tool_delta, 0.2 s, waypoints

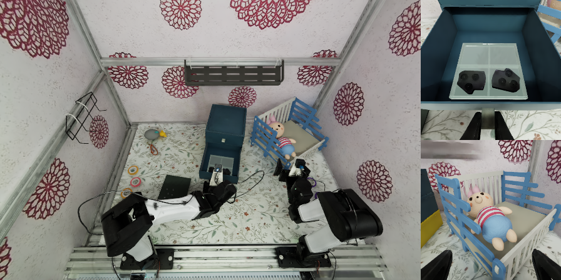R 368 739 478, 14 4 99, 99 1 -14, 94. L 34 769 398, 14 56 82, 98 1 -18, 15. Camera 882, 0 77 64, 100 0 0

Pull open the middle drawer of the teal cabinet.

R500500500500500500500 L501499500501501501511
